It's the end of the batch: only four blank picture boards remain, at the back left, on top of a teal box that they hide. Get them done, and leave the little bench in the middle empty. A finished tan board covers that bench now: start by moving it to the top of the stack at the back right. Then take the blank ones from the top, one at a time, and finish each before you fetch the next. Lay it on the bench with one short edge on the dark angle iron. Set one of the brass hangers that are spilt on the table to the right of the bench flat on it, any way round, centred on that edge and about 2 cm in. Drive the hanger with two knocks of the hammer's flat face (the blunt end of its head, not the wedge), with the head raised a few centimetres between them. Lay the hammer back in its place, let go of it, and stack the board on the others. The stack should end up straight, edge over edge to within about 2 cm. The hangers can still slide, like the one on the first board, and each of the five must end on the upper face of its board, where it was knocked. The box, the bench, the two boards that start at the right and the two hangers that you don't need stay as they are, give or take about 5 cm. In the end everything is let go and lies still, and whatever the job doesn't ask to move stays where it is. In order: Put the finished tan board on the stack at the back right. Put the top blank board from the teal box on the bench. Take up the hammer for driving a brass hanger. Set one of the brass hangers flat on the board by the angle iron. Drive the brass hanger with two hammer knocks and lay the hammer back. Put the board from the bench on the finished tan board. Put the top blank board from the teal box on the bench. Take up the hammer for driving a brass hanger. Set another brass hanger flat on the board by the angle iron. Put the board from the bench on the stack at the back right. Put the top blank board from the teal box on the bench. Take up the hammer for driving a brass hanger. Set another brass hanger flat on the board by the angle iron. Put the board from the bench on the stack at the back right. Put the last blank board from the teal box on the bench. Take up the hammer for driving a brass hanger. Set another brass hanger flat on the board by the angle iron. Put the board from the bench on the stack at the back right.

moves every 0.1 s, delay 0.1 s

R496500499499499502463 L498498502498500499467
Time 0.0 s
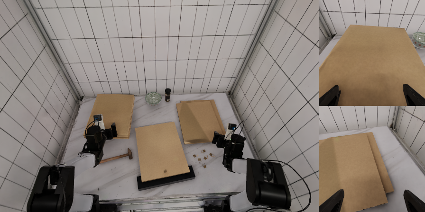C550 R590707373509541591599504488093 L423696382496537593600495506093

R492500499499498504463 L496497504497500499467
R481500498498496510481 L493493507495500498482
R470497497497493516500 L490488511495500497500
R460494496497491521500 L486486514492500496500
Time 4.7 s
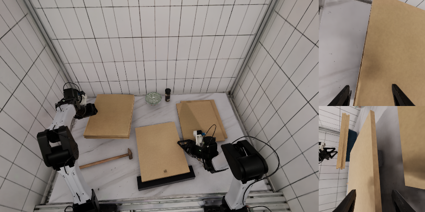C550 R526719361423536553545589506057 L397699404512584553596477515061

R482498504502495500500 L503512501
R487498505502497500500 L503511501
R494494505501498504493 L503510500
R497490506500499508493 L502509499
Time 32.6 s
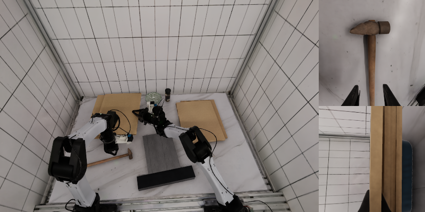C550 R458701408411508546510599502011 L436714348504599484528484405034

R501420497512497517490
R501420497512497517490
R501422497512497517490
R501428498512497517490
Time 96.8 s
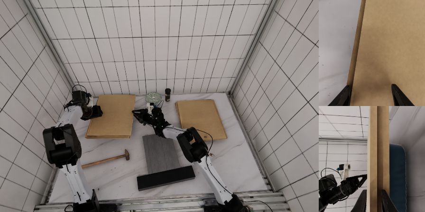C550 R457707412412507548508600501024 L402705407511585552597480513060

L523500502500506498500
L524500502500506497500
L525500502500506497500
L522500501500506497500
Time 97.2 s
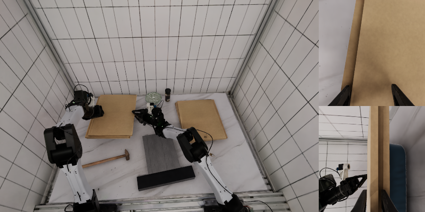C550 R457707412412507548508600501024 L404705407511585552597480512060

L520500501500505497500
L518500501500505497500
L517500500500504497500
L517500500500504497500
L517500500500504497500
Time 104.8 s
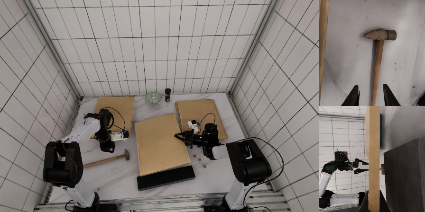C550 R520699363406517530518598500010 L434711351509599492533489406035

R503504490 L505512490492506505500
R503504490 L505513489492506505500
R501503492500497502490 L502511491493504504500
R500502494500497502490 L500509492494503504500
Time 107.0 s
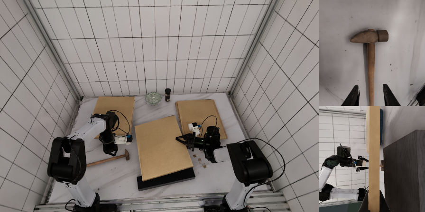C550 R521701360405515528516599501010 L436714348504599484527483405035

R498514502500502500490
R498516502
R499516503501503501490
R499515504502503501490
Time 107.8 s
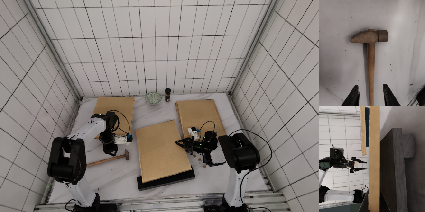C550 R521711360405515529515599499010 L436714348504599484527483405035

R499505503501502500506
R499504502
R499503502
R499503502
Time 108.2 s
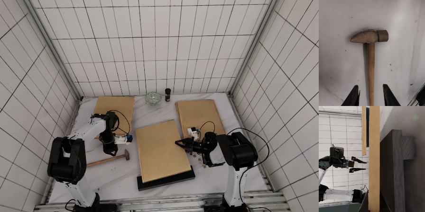C550 R521712361405513529514599501010 L436714348504599484527483405035

R499503502
R499503502500502499514
R499503502
R500505502499502498495
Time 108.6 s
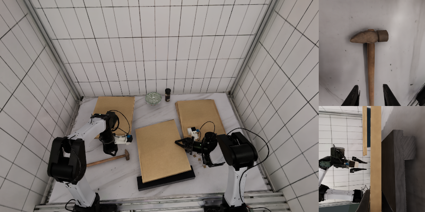C550 R521711361405512529514599502019 L436714348504599484527483405035

R500506501499502498486
R500507501499501498492
R501506500
R501506500
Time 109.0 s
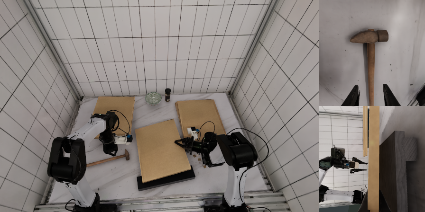C550 R521711361405513530514599502011 L436714348504599484527483405035

R501505500
R501507500500500495527
R500509500501500492527
R500513500503500485514
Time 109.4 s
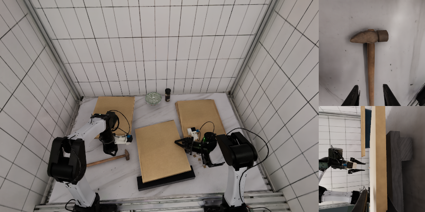C550 R521715361406517531518598501037 L436714348504599484527483405035

R499513501506500480500
R502510502507500478500
R505510503506500478500
R515503504504499484500
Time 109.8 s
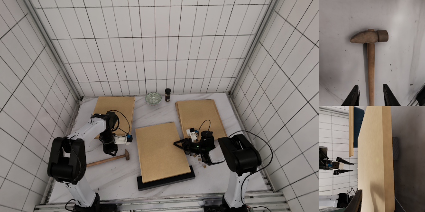C550 R521718360410531532534594506037 L436714348504599484527483405035

R524494505503499490500
R530487505501500495500
R533483504
R528486491496497492500
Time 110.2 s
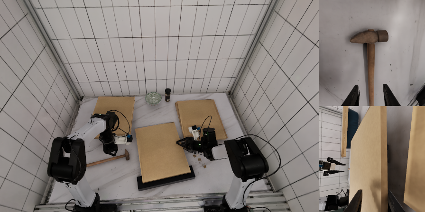C550 R528716364415539535545589511037 L436714348504599484527483405035

R522491479492494485500
R519496470489492479500
R522503466487493476500
R525513462484494473500
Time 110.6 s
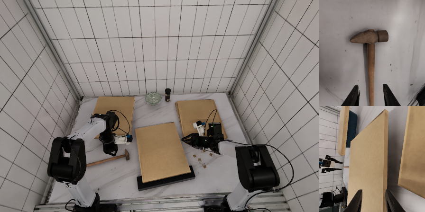C550 R533710363419549532555582515037 L436714348504599484527483405035

R526517458483495472500
R527517458483495472500
R528514459485496472500
R527513461486495472500
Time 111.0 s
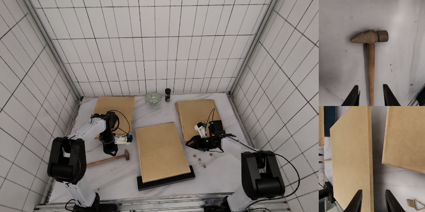C550 R541713356435573523576564512037 L436714348504599484527483405035

R527512461486495471500
R527511462487495471500
R529510462487496471500
R529508462487496471500
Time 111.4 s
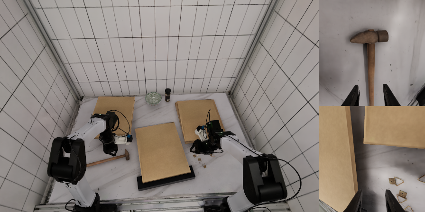C550 R546715349453587516588545514037 L436714348504599484527483405035

R529507465488497473500
R524504471490498479500
R523502473491499481500
R521500475491499483500
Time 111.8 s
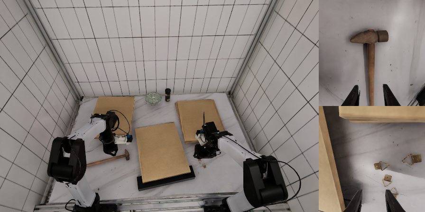C550 R551718343474596509596524517037 L436714348504599484527483405035

R518499476491499485500
R517499477492499487500
R515498479493500488500
R514498479493500489500
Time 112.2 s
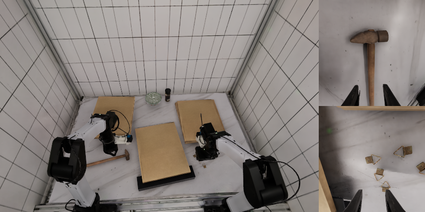C550 R554719341487599507597512519037 L436714348504599484527483405035

R514498478492500489500
R515498478492501489500
R513497480493501491500
R510497482493502494500
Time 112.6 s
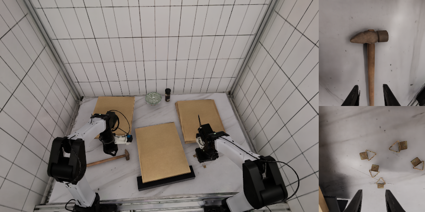C550 R556719339494600505598505521037 L436714348504599484527483405035

R509497483494502496500
R508496484494502497500
R507496484494502497500
R507497484494502497500
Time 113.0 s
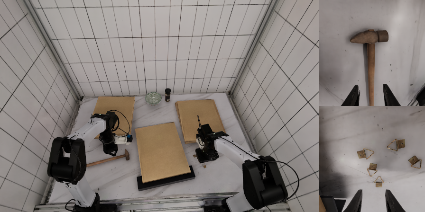C550 R557719339496600505598503521037 L436714348504599484527483405035

R506497485494502497500
R505498488495502498500
R503499491496502499500
R501499496
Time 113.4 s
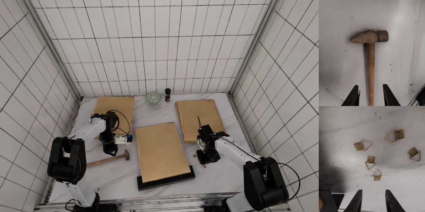C550 R558719335498600500598502521037 L436714348504599484527483405035

hold
hold
R500500502
R500500502
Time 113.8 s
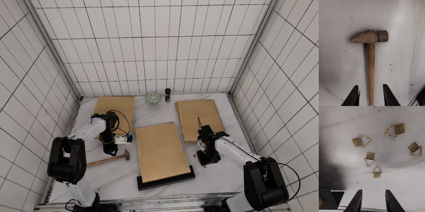C550 R559718335499600499598502520037 L436714348504599484527483405035

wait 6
R500504501501500500507 L498504499
R502509501501500500507 L496508498
R505517500500500500505 L492517496
R507523497 L490522495500501500500
R508525494 L490521497
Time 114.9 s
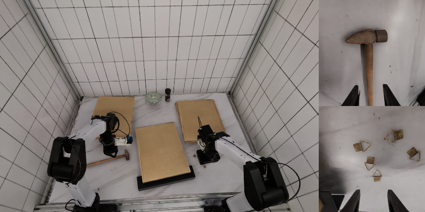C550 R559720336498600503598502519044 L435719345504598482527482405035

R506524495497499499500 L491519501
R504521495497498499500 L493516504503501500500
R503519495498498499500 L494514503503501500500
R503519494497498499500 L495512503
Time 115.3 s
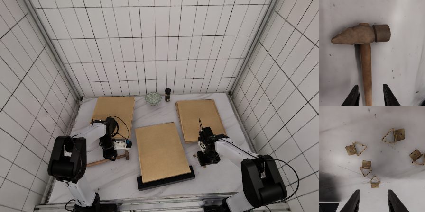C550 R559724336498600503598502519044 L434724344505598482526482405034

R503518493497499499500 L495510503
R503518493496499499500 L495510503
R503517493496499499500 L495509502
R503517493496499499500 L495508501
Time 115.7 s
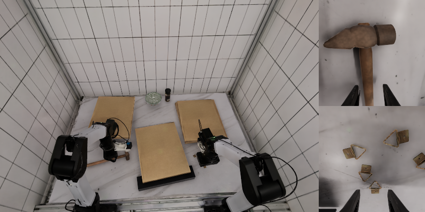C550 R559726337498600503598502519044 L434727344505598483525483405034

R504517492496499499500 L496507502
R504515491496499499500 L495505501
R504512490496499499500 L495503502
R503511490496499499500 L495502501
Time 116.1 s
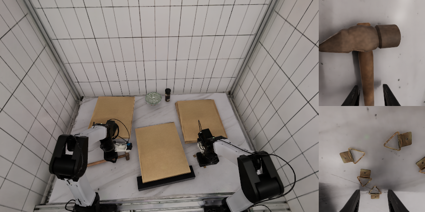C550 R559728337498600503598502519044 L434729344505599484525483405034

R503510490496499499500 L495501501
R503510490496499499500 L495501501
R503510490496499499500 L495501500
R503508491496499499500 L496501500
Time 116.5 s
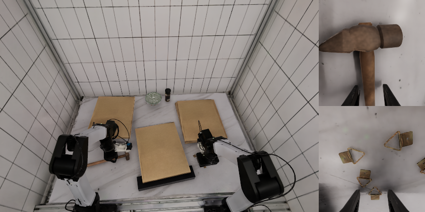C550 R560729337498600503598502519044 L434729344505599484525483405034

R502505495 L497501500
R502504496
R502504496
R502504496
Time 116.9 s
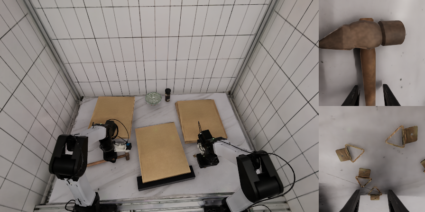C550 R560730336498600502598502520044 L433729344505599484526483405034

R502504496
R502504496
R502504496
R502504496
R502504496
R502504496
R501504496
R502503496498500499468 L500500500500500500465
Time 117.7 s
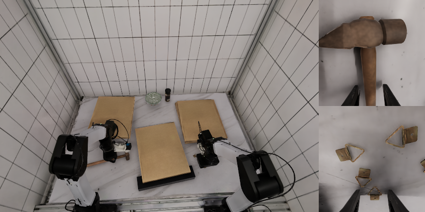C550 R560730336498600502598502520044 L433729344504599484526484405034

R502502495498500499468 L500500500500500500465
R502502495498500500483 L500500500500500500485
R501502494498500500494 L500500499500500500485
R501502494498500500494 L500499499500500500485
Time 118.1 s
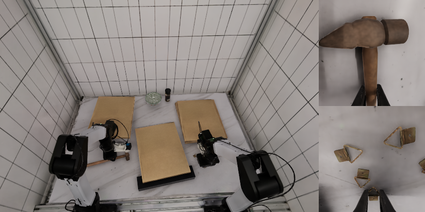C550 R560730336498600502598501520020 L433729345504599484526484405015

R501502494498500500494 L500500499
R501497494498500500504 L500499500
R501492494498500500490 L500500500
R501480494
R501467494498500500504 L500499500
R488459496500503500500 L500499500
R474454500503506501500 L500500499
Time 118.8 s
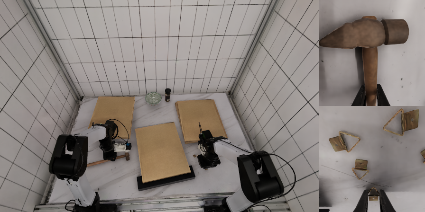C550 R561728333500600497598501520020 L433729345504599484526484405015

R465455497504509501500 L500500500
R472466495502508501500
R472470493502511501500
R468471493502513501500
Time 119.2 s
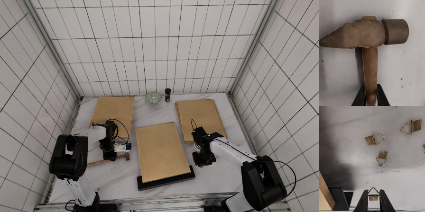C550 R553719332500600498599501517020 L433729345504599484526484405015

R459468493503515502500
R467472497503512502500
R468477496503514502500
R465481493501515501500
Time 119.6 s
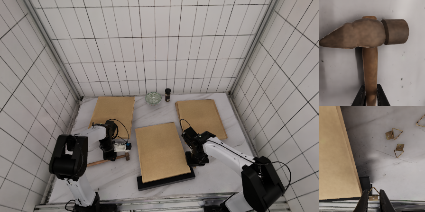C550 R542713330499600499600501507020 L433729345504599484526484405015

R456482491501516501500
R464484495502513502500
R465487495502515502500
R464489494502516502500
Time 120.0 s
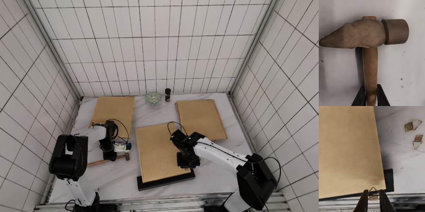C550 R531712327500600499600500498020 L433729345504599484526484405015

R455490493502516502500
R463490495502512502500
R463490496502514503500
R461492495502515503500
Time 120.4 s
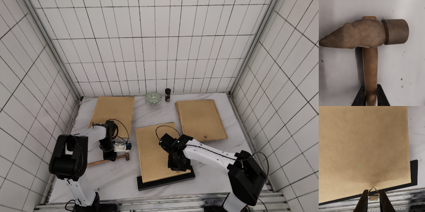C550 R520712324501600498599499488020 L433729345504599484526484405015

R457492494502515503490
R460493493502512503504
R466492495502512503500
R478494499502510503500
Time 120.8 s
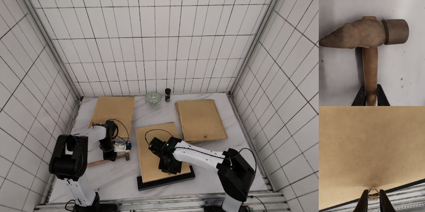C550 R510714322501600498598498478020 L433729345504599484526484405015

R484498500502507503500
R490502501502504503500
R491505501502503503490
R493505499502502503490
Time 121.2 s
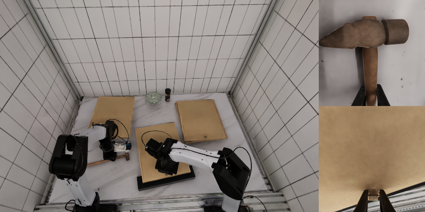C550 R508716322501600499597499474020 L433729345504599484526484405015

R494504499502501502504
R494501499
R495501498
R495501498501501502514
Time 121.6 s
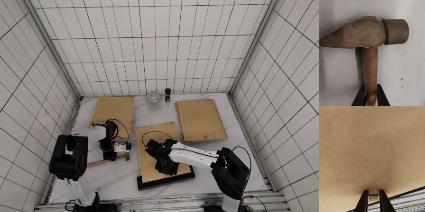C550 R508717322501600499596499474020 L433729345504599484526484405015

R495501498501501502511
R494501498501501502507
R493501499
R494501499
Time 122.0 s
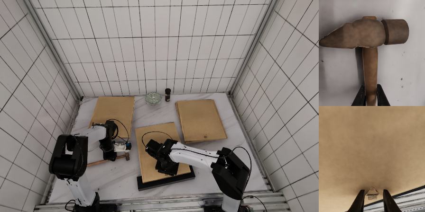C550 R508717322501600499596499473030 L433729345504599484526484405015

R494501498
R494500499
R494498499
R494495498
R494492498
R494484498 L500492499
R494475499 L500484499
R498474507506501508525 L501470500505500501490
R503473515510501513525 L502455501510499502490
R507476515511501513514 L503453505513499501490
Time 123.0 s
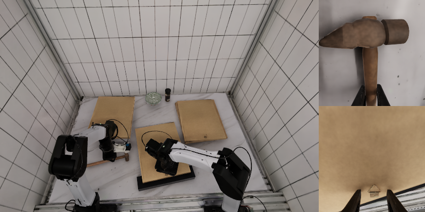C550 R508715322498600501596502473054 L432726343503599485526485405015

R508472520513500516500 L515457500515499501490
R505469525515499517500 L527465492515499502490
R504471523514499516500 L531472488514498502490
R503468523514499516500 L534477486514497501490
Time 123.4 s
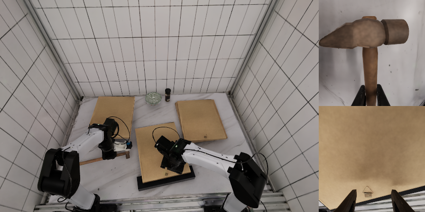C550 R513712326488599509595514471055 L436716342500600498523498403015

R501467522514498517500 L535480489514495500490
R503466522514498517500 L539482489515495500490
R501468518513498514500 L533484494513494499490
R500467518513497514500 L533483496515493499490
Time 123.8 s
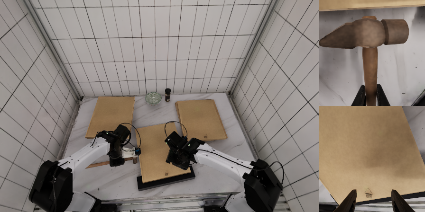C550 R517706332475595519591530471055 L449712334497600507518508402015

R500466519514497514500 L535482496516493498490
R504465521515498516500 L540481492518494498490
R502467517513498514500 L533482496516494496490
R502465519515497515500 L532482498518493497490
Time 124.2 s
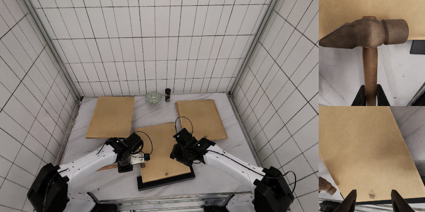C550 R520702336466591526588540474055 L458710329494599515516516403015

R503463523517497517500 L534481498521492497490
R504466521516497516500 L532481499521493497490
R505465525519497518500 L532481500523494496490
R504465527521496521500 L529480505527493497490
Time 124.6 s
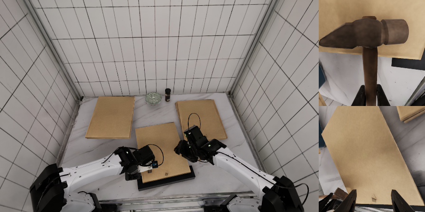C550 R524698342456582535581554477055 L467708323491595529514530406015

R508472531523497523500 L528480508532494498490
R508476533525497524500 L529481508534496497490
R505485534527496524500 L526480512535495495490
R503490535529495523500 L524479512535495495490
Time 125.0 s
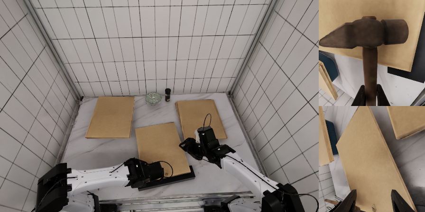C550 R531701348445571544570568479055 L472707320487587548509549413015

R497484531527494519500 L518481512529495494490
R495487530526494517500 L517481511528496494490
R495486531527494515500 L516480511527496493490
R498492529525496514500 L517480509526498494490
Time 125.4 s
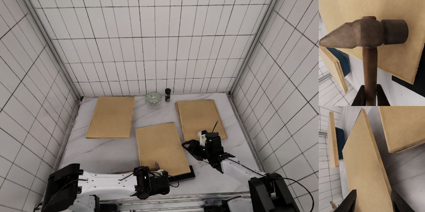C550 R534711354434554552557581488055 L476706321485573567507568427015

R499489525523497512500 L516481508523498494490
R496481524523497511500 L516479507524498494490
R496476524522497510500 L517478506525499494490
R497477522520497509500 L519477505525500494490
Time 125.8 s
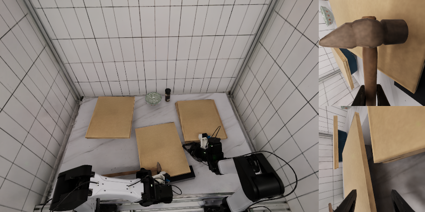C550 R535718356431546555552585493055 L478707321484564575504577436015

R497479517517498507500 L519476505522500493490
R496476514515498505500 L520474505523500492490
R496474512513498504500 L520474504524501493490
R496474511511498503500 L520475503525502494490
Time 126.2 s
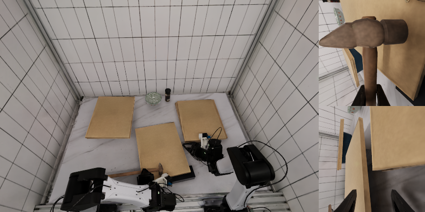C550 R535719359428539558548588500055 L480706320482552583502585447015

R497478510509498503500 L518475503523503494490
R497480509508499503500 L517474503523503494490
R497480509508499503500 L518473502523504494490
R498482508507499502500 L517475501519504494490
